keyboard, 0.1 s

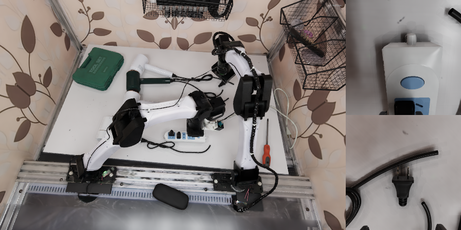R 260 754 613, 20 96 21, 63 4 -77, 54. L 99 779 327, 1 100 1, -2 1 -100, 23. Camera 833, 1 88 47, 100 -1 0

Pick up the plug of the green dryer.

L> a3 r6 s1 q1 l2 z6
